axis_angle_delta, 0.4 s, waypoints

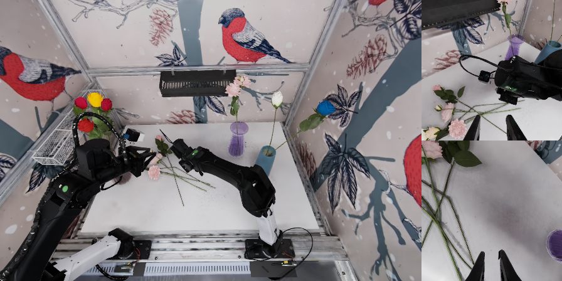R 365 36 147, 60 12 -79, 57 -76 31, 19. L 248 154 369, 73 -54 -43, -60 -80 -1, 30. Camera -120 -74 871, 64 1 -77, -1 -100 -2

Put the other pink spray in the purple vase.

right position: -0.4 10.7 -4.8; rotation: 0.07 0.66 0.75 24.2; gripper: 1.9
left position: 0.0 0.0 0.0; rotation: 0.65 0.66 -0.37 0.1; gripper: 3.0
